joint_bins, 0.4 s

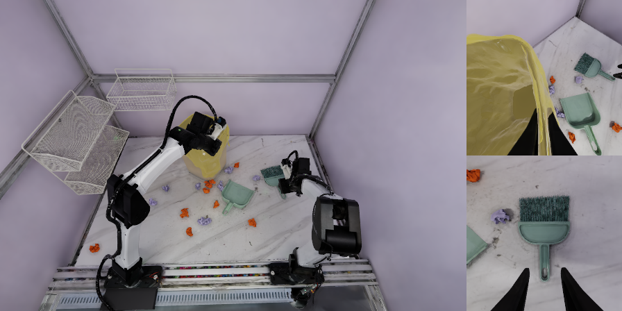R joints -7 88 48 -22 -10 -17, 357 -317 71, 49 11 -87, 21 -98 0, 44. L joints -33 118 119 -49 2 9, 459 -3 245, 53 -40 -74, -66 -75 -7, 8. Camera -130 -48 897, 63 -3 -78, -3 -100 2

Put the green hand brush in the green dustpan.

128 128 128 128 128 128 120 127 128 128 128 127 127 0
